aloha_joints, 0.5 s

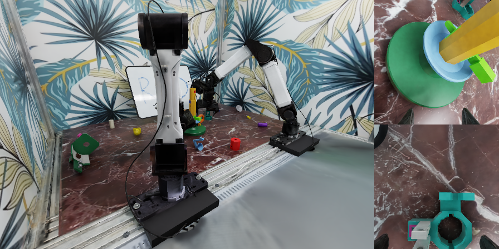R joints 25 118 79 -32 27 56, 434 -185 40, 43 -29 -85, -58 -81 -1, 89. L joints -32 93 29 26 22 -26, 283 49 59, 41 -71 -57, -45 -71 55, 46. Camera -301 462 349, 77 -53 -36, -57 -82 0
[-0.554, 1.618, 0.501, 0.460, 0.381, -0.445, 0.49, 0.433, 2.061, 1.383, -0.563, 0.477, 0.983, 0.96]

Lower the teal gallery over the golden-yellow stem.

[-0.554, 1.618, 0.501, 0.460, 0.381, -0.445, 0.49, 0.417, 2.099, 1.366, -0.523, 0.458, 0.962, 0.96]
